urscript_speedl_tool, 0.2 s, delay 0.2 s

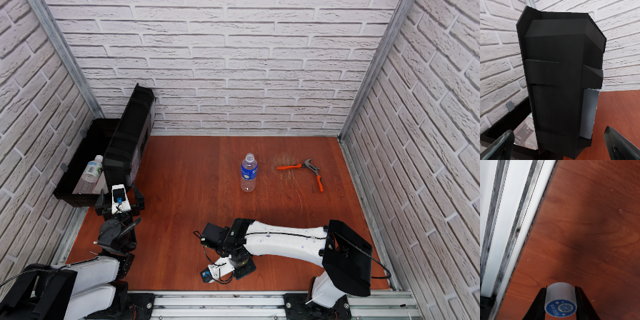R 8 823 231, 0 100 0, -46 0 89, 29. L -387 698 433, -36 -10 93, 90 24 38, 91. Camera 893, 1 78 63, 100 -2 0

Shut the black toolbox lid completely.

speedl(in_tool([0.000, 0.000, 0.000, 0.00, 0.00, 0.00]), a=5) # right
rq_move(209) # right
speedl(in_tool([-0.002, 0.003, 0.001, 0.00, 0.00, 0.00]), a=5) # left
rq_move(0) # left
